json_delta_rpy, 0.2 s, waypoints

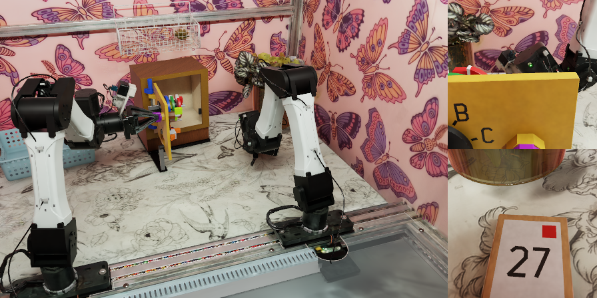R 435 -351 26, 73 -53 -44, -60 -80 -2, 73. L 361 30 214, 2 -100 1, -100 -2 -4, 9. Camera -685 148 715, 82 -26 -51, -30 -95 0

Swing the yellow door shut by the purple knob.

{"right": {"position": {"x": 3.6, "y": -3.0, "z": -9.7}, "rotation": {"roll": -0.6, "pitch": 1.3, "yaw": -4.6}, "grip": 0.79}, "left": {"position": {"x": 0.0, "y": -0.2, "z": -2.9}, "rotation": {"roll": 0.3, "pitch": 1.1, "yaw": -0.1}, "grip": 0.00}}
